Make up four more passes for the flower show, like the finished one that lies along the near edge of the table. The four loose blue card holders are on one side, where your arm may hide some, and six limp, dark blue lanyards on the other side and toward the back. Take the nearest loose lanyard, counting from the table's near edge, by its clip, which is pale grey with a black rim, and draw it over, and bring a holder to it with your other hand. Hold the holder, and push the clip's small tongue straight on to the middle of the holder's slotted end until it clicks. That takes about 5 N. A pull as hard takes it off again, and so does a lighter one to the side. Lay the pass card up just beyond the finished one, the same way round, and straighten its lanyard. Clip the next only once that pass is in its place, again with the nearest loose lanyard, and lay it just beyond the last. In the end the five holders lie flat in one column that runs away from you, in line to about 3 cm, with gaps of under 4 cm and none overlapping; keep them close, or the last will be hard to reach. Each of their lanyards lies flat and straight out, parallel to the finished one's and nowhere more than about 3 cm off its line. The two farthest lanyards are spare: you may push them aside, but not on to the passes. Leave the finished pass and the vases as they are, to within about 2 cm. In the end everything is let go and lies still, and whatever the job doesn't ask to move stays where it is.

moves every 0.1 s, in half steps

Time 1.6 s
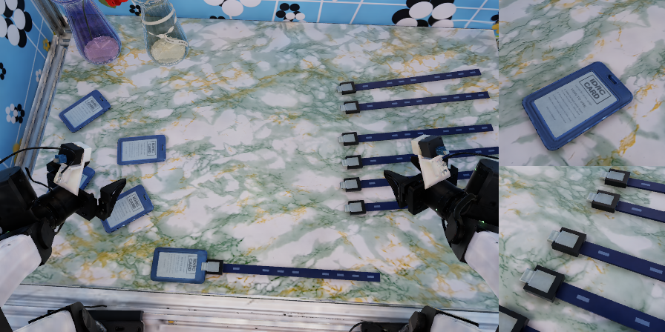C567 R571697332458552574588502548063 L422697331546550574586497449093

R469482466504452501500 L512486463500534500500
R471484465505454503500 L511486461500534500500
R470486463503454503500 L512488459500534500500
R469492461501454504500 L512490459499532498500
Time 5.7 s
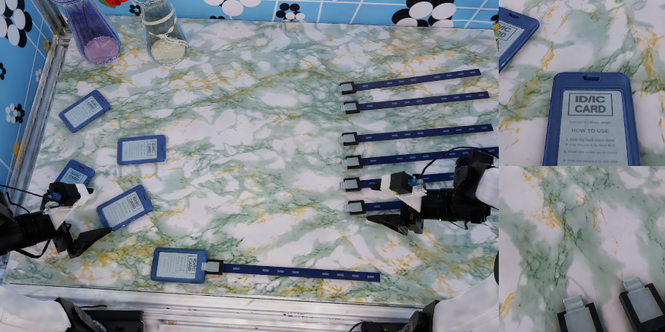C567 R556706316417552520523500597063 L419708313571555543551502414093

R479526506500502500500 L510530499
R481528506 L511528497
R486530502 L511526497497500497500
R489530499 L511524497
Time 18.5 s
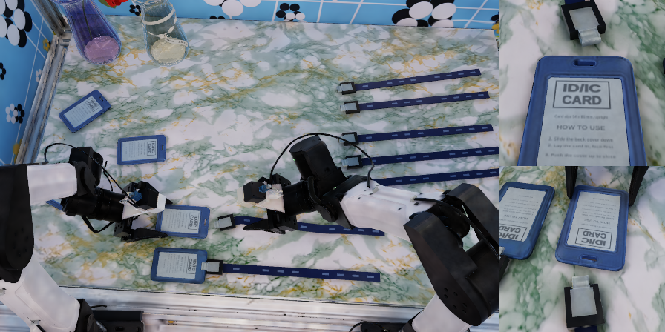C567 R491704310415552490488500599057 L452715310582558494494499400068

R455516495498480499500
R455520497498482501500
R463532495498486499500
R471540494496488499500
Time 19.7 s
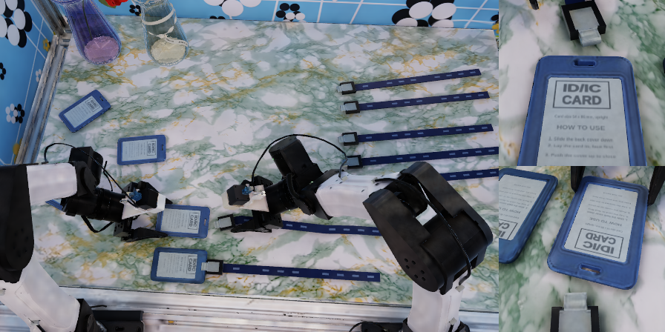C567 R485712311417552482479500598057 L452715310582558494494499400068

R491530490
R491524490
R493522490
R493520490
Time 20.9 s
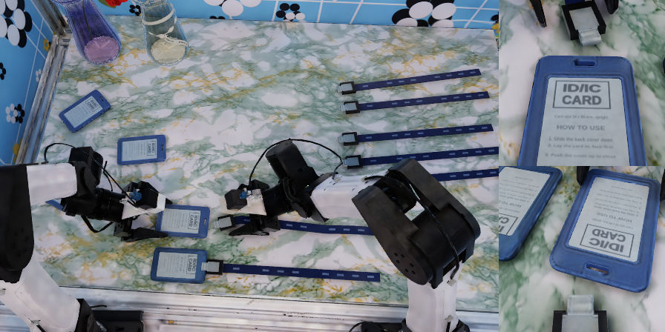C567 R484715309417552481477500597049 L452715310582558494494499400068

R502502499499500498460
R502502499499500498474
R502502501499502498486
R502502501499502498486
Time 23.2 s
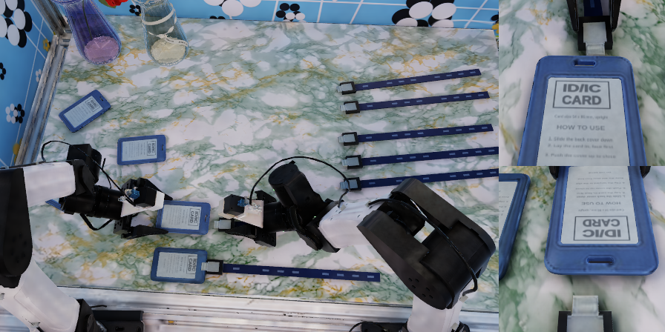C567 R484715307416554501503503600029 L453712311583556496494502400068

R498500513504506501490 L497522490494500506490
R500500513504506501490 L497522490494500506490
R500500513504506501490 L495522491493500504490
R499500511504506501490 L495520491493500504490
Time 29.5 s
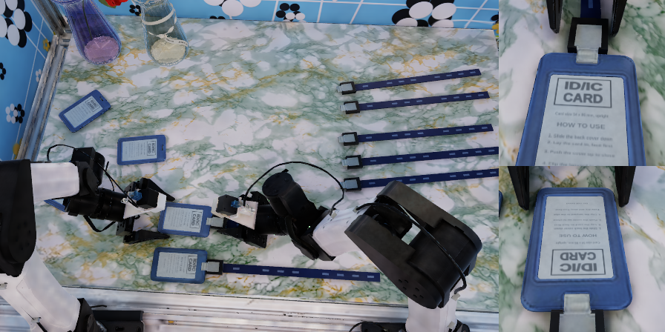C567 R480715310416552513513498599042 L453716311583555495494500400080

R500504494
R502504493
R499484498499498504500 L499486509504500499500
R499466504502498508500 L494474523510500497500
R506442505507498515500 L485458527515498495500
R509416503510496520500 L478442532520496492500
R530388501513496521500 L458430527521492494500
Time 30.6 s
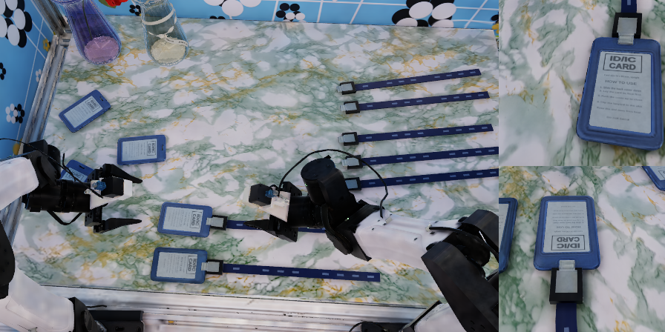C567 R497702311415551513514498599042 L438704317582557512507511401080

R608458505502478508500 L468430520491498492500
R605456508505480509500 L483438547491502492500
R601446515510482512500 L483456562489502491500
R597436529515484514500 L479480569487502491500
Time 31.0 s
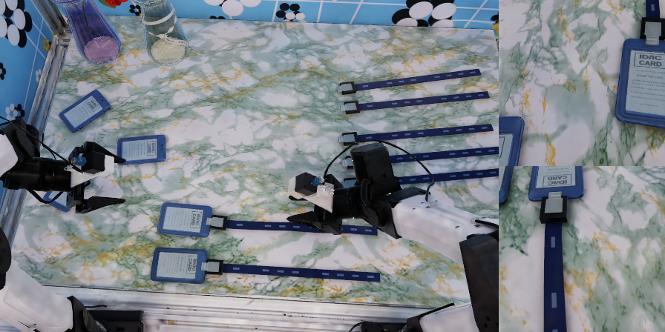C567 R518703314417555508514506599042 L432696326581557512507510401080

R597434537519484513500 L478492573487500491500
R600440539519486513500 L479496575489500491500
R601452536514486510500 L479498575491500490500
R604468533511488509500 L478508573489498491500
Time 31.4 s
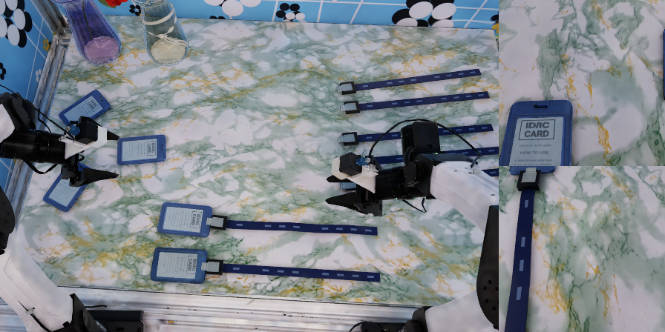C567 R537700322417555509514504599042 L427697340581558510507508401080

R605472537513490509500 L480518571489498491500
R600488532512490507500 L486528557487498491500
R593502530512492507500 L489536547487498491500
R572510522512492505500 L497536530487498491500
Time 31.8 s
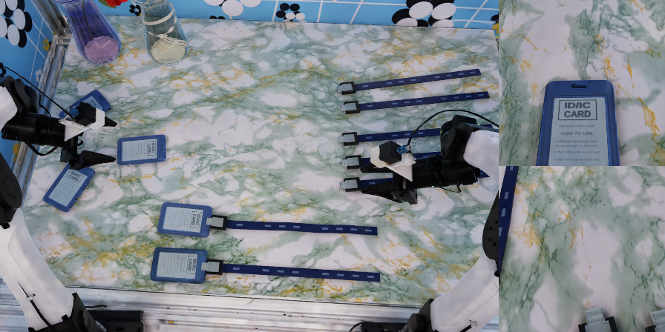C567 R555703327416554507512505599042 L423702350581558509508504400080

R558514518511492503500 L499534523487498491500
R534500515513494500500 L503520511491500490500
R517488516513496500500 L506508506493500492500
R507480515512498498500 L507500502495500491500
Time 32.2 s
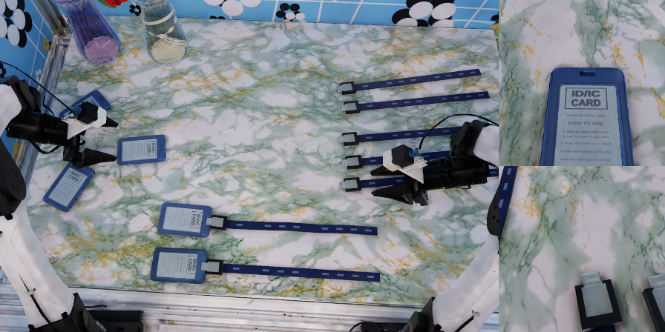C567 R560707327415553505509506599042 L422706352582557507509500400080

R505478517512500498500 L507498502496500493500
R506478519512500498500 L507498504498500492500
R506478521513502500500 L507498504498500492500
R504480520511502501500 L507498502498500492500
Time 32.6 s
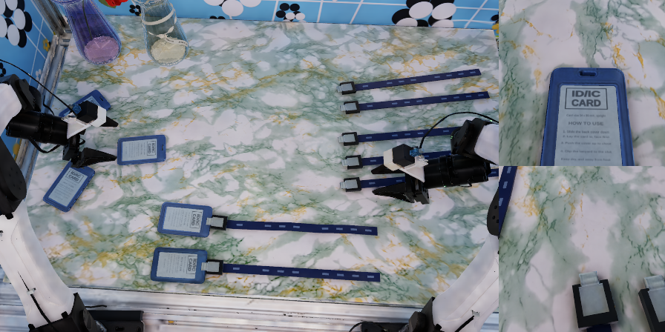C567 R560706328416554505508504600042 L422706352582557506509499400080

R502484514509502501500 L507498502498500494500
R501484510507502502500 L507496502
R500486508505502503500 L505494503
R500486508 L503494503
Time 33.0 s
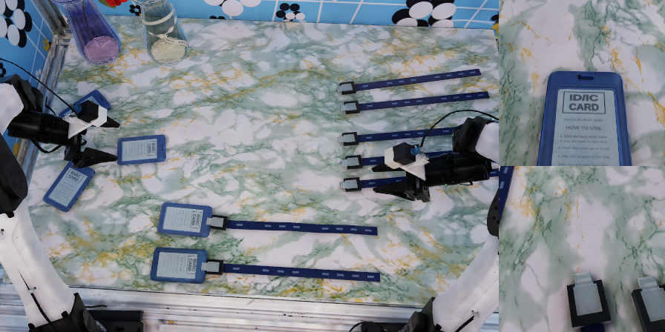C567 R560705329416554506508502600042 L423706352583556506509498400080

R500490506 L501496502
R499494502
hold
hold
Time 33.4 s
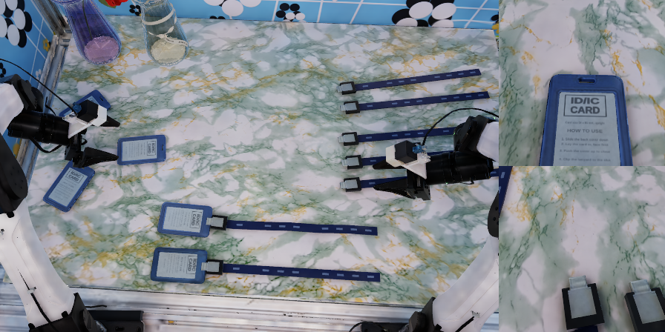C567 R560704330415553507509501600042 L423705352583555506509498400080

hold
hold
R479514500499492498517 L504516501502498499512
R461524501501486498517 L508528500504498501512
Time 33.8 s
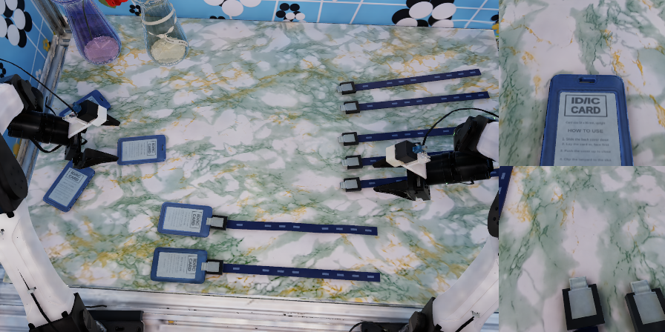C567 R560704330415553507508501600054 L423706352583555507509499400088

R459526504501486498509 L510532499504498501506
R463538503499484498500 L510534499
R475546501498486499500 L507528504
R482552501496488499500 L507528502
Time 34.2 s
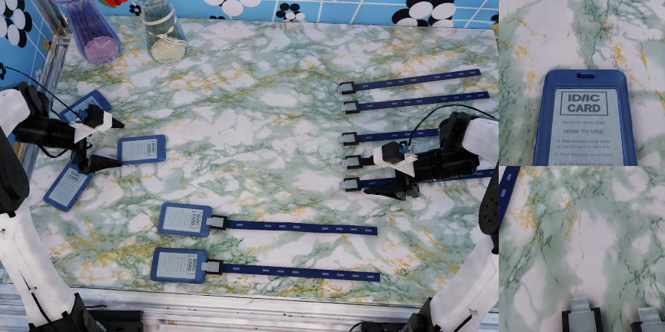C567 R555706330415553501501499600059 L424710352583555507508501400091

R481552499496488499500 L506528500
R483548499497488497500 L506528498
R487544500499490496500 L504528499
R493544498497494497500 L503532497
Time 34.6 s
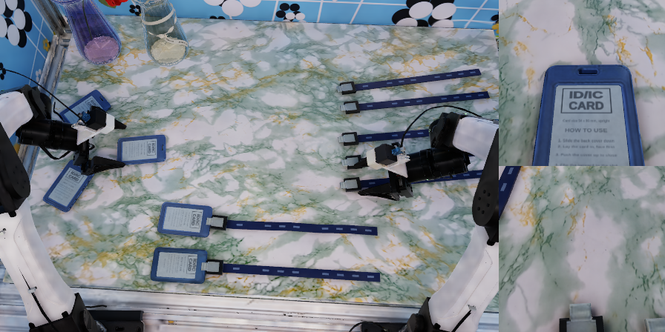C567 R553709330415552498497499600059 L425712352583555508508502400091

R497544497497496497500 L503532495495498497500
R496546495497496497500 L503530495495498497500
R496544495497496497500 L505526494
R496540493495496497500 L503520495
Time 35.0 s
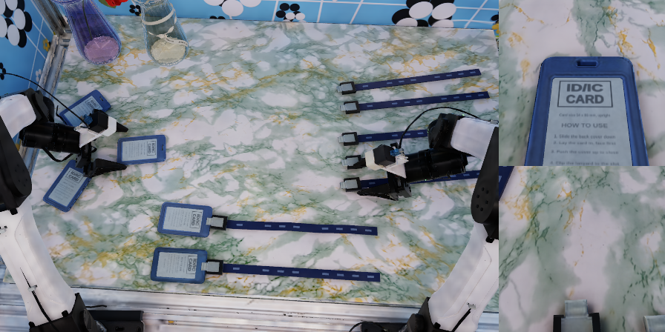C567 R553711331415553499497498600059 L425715352583555508509501400091

R495538491495496497500 L503516495
R495534489495496497500 L503514495
R495532489495496497500 L503514495
R495532489493496498500 L503514495
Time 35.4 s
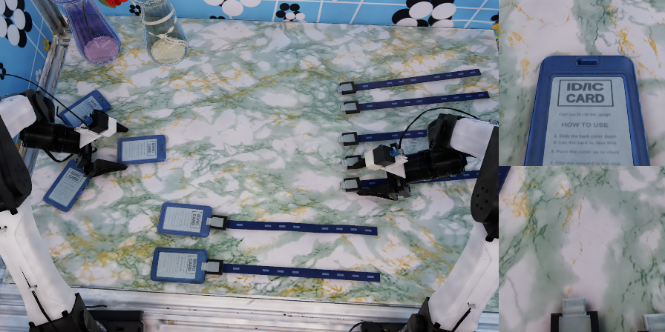C567 R553712331415553499497498600059 L425715352583555508509501400091

R497532489493496498500 L503512495
R497528489493496498500 L501508498
R497518490 L500506500
R500512494 L500506500
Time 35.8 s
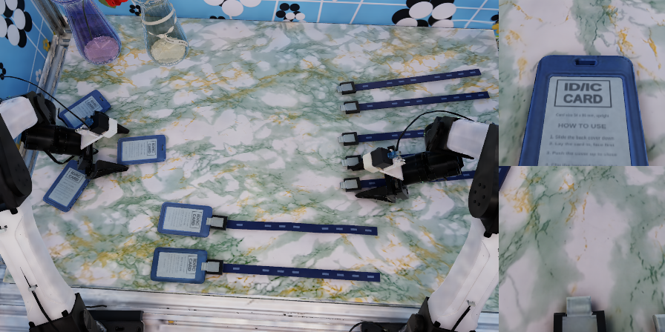C567 R552714330415552497496500600059 L425716351584554508510500400091

R500512494 L499506498
R500512494 L499506498
R501510496 L498506499
R501504498 L498506499
L498506499
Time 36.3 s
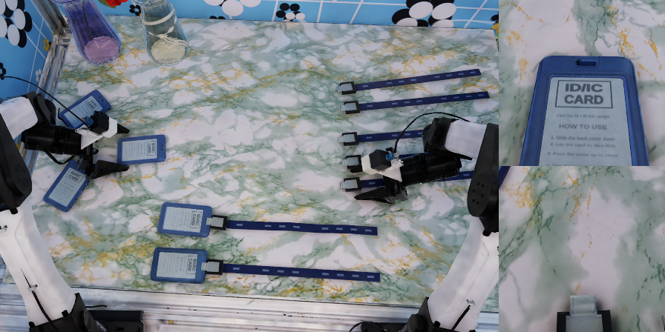C567 R552715330415553496495500600059 L426716351584554509510500400091

L498504499
L498506499
L498504499
R502500499499500498460 L499504498499502502462
R502500499499500498460 L498504499499502502462
R502500499499500498473 L498504499499502502480
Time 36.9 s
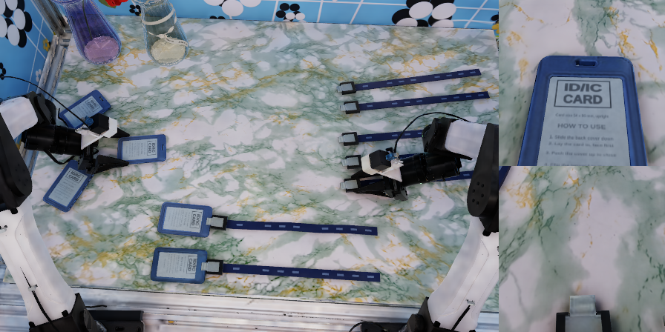C567 R552715330415553496495501600029 L426716351584553509510500400068

R502500499499500498486 L498504499499502504486
R502500499499500498486 L498504499499502504486
R502500499500500500486 L498504499499500504486
L498504499
hold
R485480498499504498490 L503480495497500497490
R470460497499510498490 L505458490496502493490
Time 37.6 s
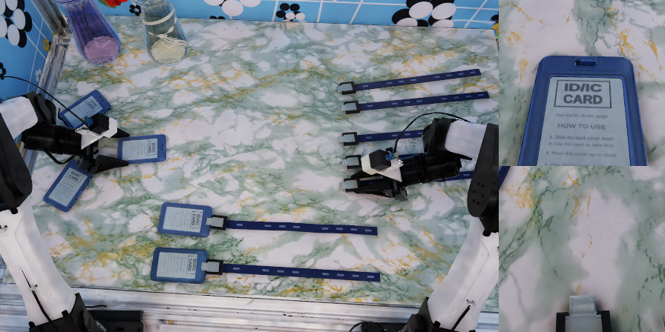C567 R552715329416553496496502600029 L426715351584553508510500400068

R443454490501514498490 L507434489497502489490
R420446493504516501490 L508414491498500486490
R426446510511518503490 L510406497503498482490
R425450523514520506490 L520402496507498483490
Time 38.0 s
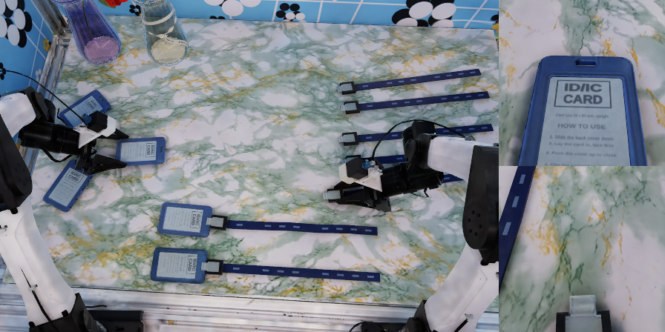C567 R541713323418558497499505600029 L426713349585553503507494400068

R422456526514522510490 L529398498512500484490
R415458522514522510490 L537394497516500483490
R407456524514518512490 L551408489516502485490
R405454533514516512490 L559426480514502485490
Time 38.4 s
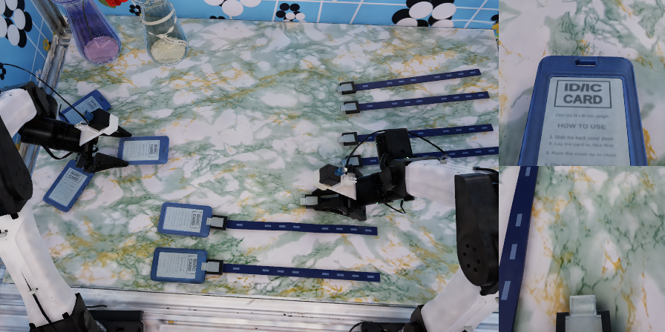C567 R528713320419559501506507600029 L430707346585553500503496400068

R409454538514512512490 L561442479512500486490
R407456539514508512490 L562450485515500487490
R405456539514506512490 L561452488515498487490
R409458538514504512490 L558450491515498487490
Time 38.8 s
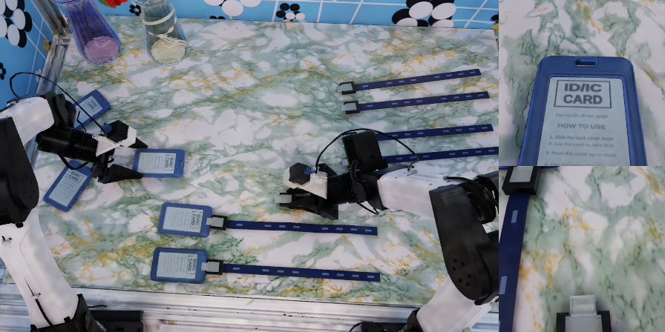C567 R514713321420560503508506600029 L439708340584554495498495400068

R408462543512502513490 L560452490515498487490
R407466551512500513490 L560456490515500487490
R409466557512500513490 L559460488513500488490
R408474555512498513490 L552468493514498490490
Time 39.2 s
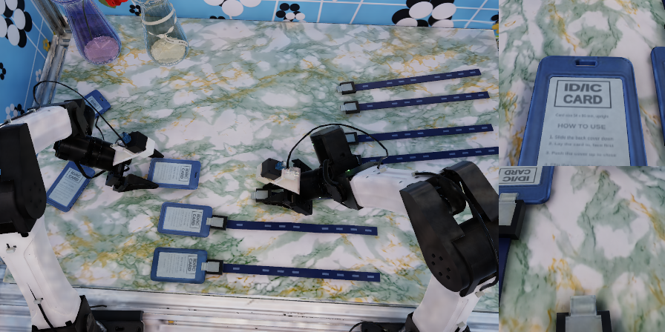C567 R502714324420561503508506600029 L447710335583556492494495400068

R415480551512498513490 L541474498514498490490
R422484545512498513490 L532476503514496490490
R440478537512498513490 L524470509514496490490
R447482526510498512490 L518472511512496490490
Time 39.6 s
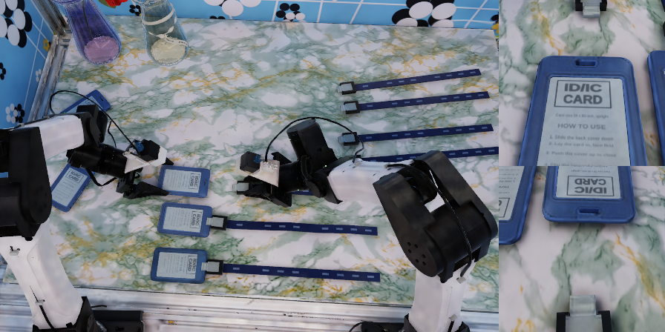C567 R492715328420559504507503600029 L452713333582557491493495400068

R452484521507498510490 L515470514512496492490
R451484519507498508490 L512472513510496493490
R455486516505498509490 L511474509508498491490
R468486512504498507490 L509472508508498491490
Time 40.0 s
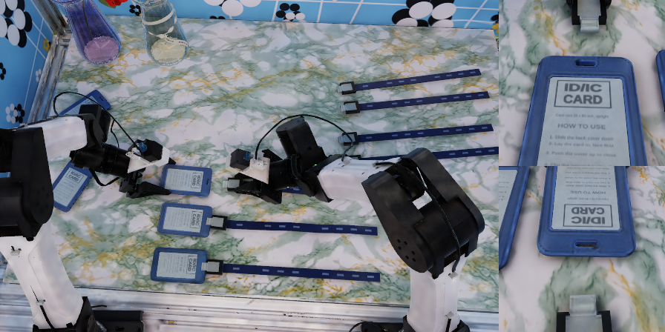C567 R488715330419558505507502600029 L452714333582557492493497400068

R478488509504496507490 L507478504506498494490
R483492507504496507490 L507484502507498496490
R483496507504496507490 L506488500506498500490
R485496507504496507490 L504488501506498500490
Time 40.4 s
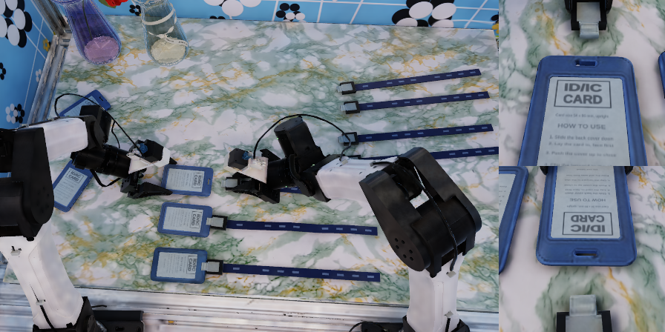C567 R487715331418558505507502600029 L453715333582556493493498400068

R487500504504498505490 L504490499
R487502504504498505490 L501494498
R489502503 L499492498
R489502503 L499492498
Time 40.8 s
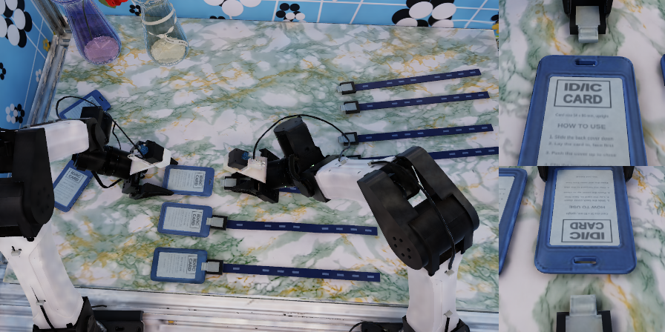C567 R486715331418557505507501600029 L454715333583556494494499400068

R490502501 L499490498
R492502500 L499490498
R492502500 L499490498
R492502500 L499490498
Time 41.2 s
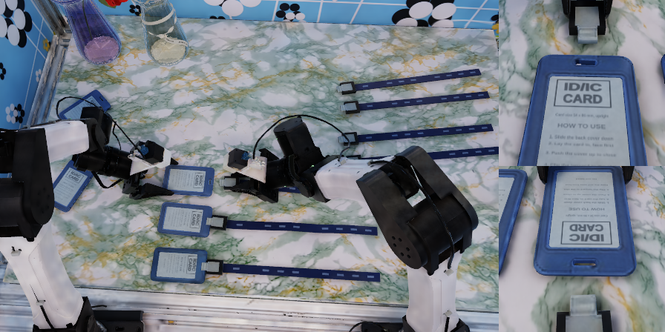C567 R486716331417556505506501600029 L454715333583556495494499400068

R492500500 L498490499
R494500500 L498490499
R496500499 L498492499
L499492498
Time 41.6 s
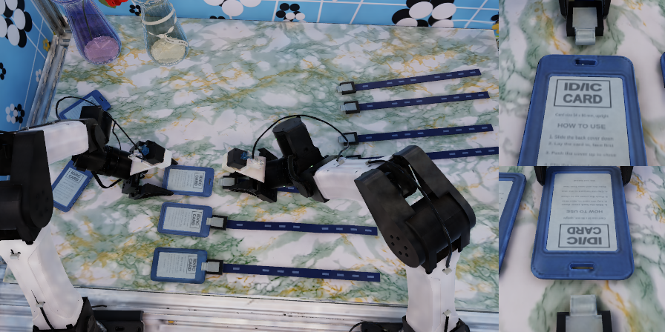C567 R485716331417555505506501600029 L453715333582558495494500400068

L500494500
L500494500
L500496500
L500496500
L502496499
L502496499
L502496499
L502496499
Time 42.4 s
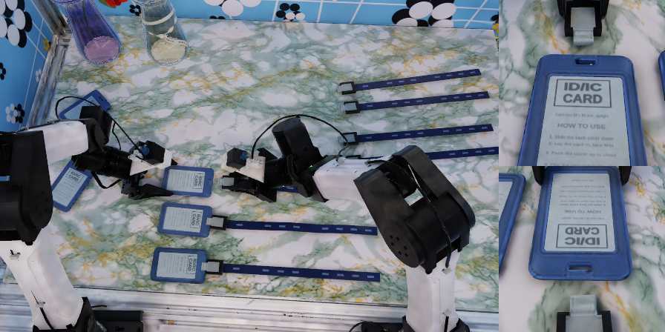C567 R485716331417555505506501600029 L453715333581558495494499400068

hold
hold
L501496502
L501502502
L501506502
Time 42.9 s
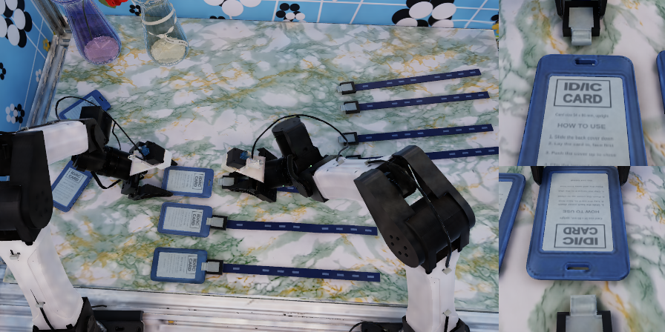C567 R485716331417555505506501600029 L453715333581558494494499400068

R494502495 L501508502
R487504491500502500490 L501508502
R481504491 L501508502
R477504492 L501508502
R477504494 L501508502
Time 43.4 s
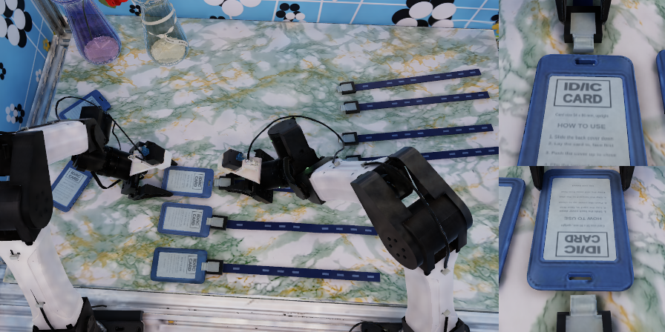C567 R483716331417555506507500600029 L453715333581558494493500400068

R480504496 L501508502
R480504496 L504508501
R479502494 L506510498498500499490
R469496487501494504490 L513514488495502497490
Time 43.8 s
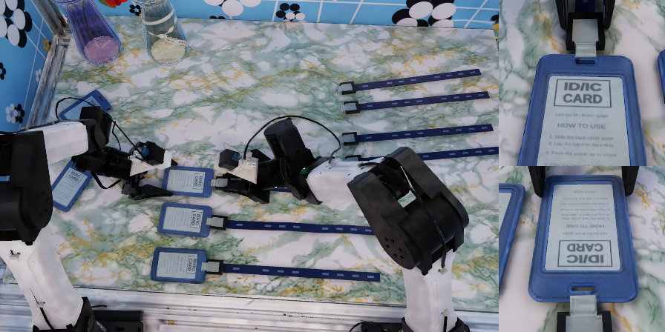C567 R481716331417556506507501600029 L453715333582558495494500400068

R461492476502490508490 L519518482491504497490
R446486466505488511490 L527524471487508498490
R431482458508490514490 L536530462484510496490
R420476449510494518490 L544534453482514497490
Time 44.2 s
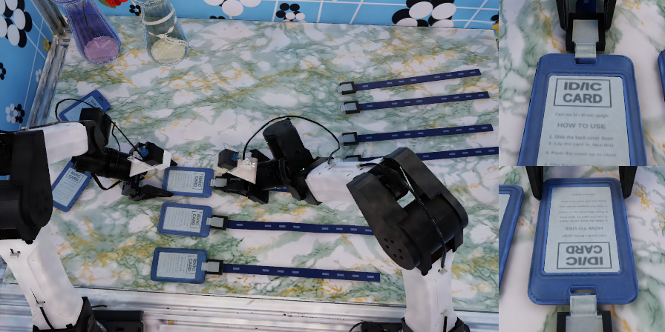C567 R481716331417556507509501600029 L453715333582557495494500400068

R409472440513496521490 L550536445480516498490
R405470435513476521490 L553536440479518498490
R399466430511452524490 L555538435476518497490
R406468430509434524490 L554538436477518499490
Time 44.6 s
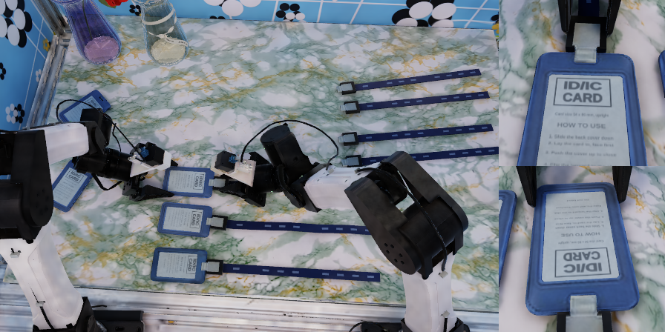C567 R480716331418556510512500599029 L454716333583556495494500400068

R406468430508422525490 L554538438477518499490
R405468429512444526490 L552538438477518499490
R405468429512470526490 L552538438477518499490
R405468429514492527490 L554538438477518499490
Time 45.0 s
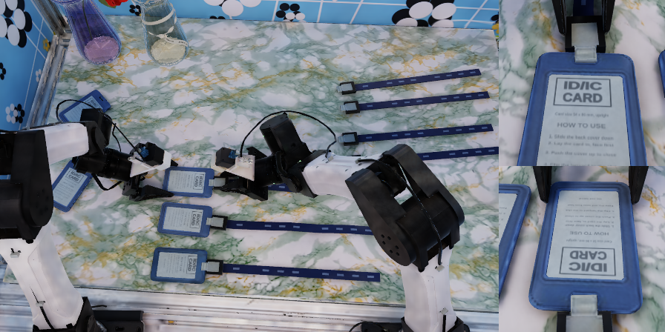C567 R480716331417556502503501600029 L454716333583556495494500400068

R406468430516506526490 L554538438477518499490
R414470436511490524490 L550536443479516498490
R422472444508472520490 L544532447481516499490
R439480458505468515490 L533526458485512500490
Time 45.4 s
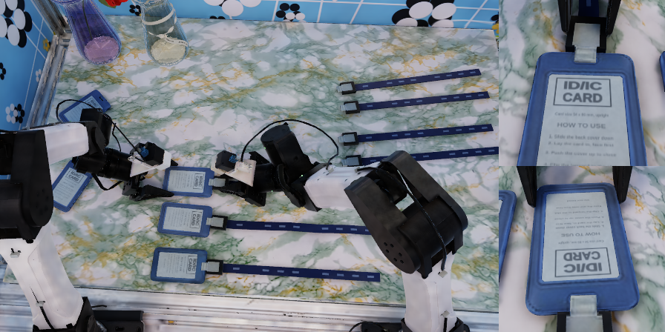C567 R480716331418556511513500599029 L454716333583556495494500400068

R452486466503472511490 L526520469487508500490
R463490474503476511490 L520516477490508501490
R473492479505480509490 L515514481492506500490
R482494482502484508490 L512510486494504502490
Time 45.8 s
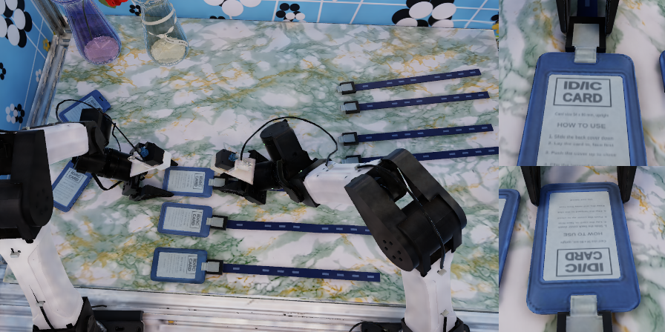C567 R480716331418556508510500600029 L453716333583556495494500400068

R487496485502488506490 L509508489494504502490
R492498488502490506490 L506508492
R497500489501492504490 L505506494497502503490
R501502491501494502490 L503504497
R506504494 L500502500499500502490
R511504497498496501490 L497500503
R513506496
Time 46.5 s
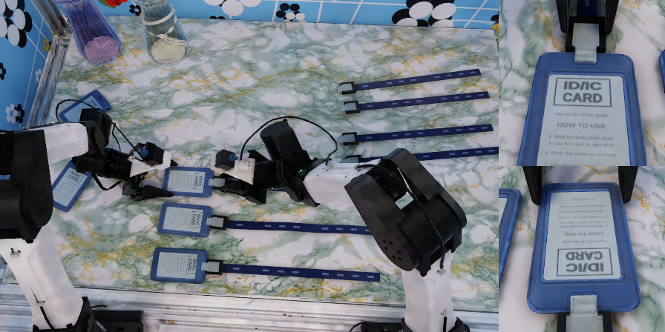C567 R480716331417556508509500600029 L453716333583556495494500400068

R511506497
R511504497
R511504495
R511506497
R511506497
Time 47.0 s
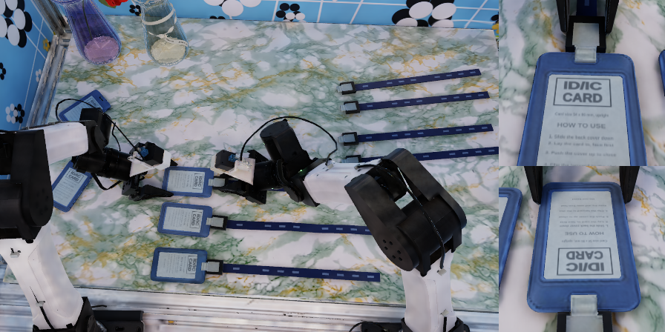C567 R480715331417556507508499600029 L453716333582557495494499400068

R508506493
R508506491
R508504493
R506504494
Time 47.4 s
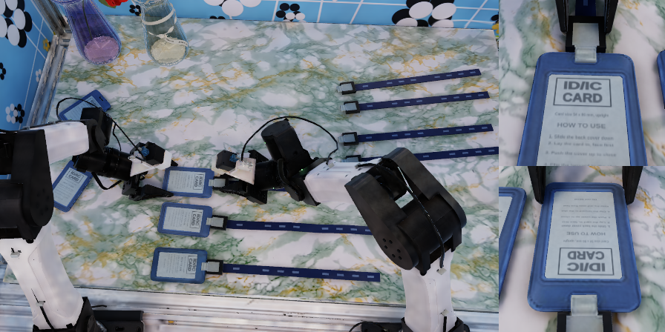C567 R480716331417555506507500600029 L454715333582557494494499400068

R505504494
R505504496
R503504497
R503504497
R503504497
R503504497
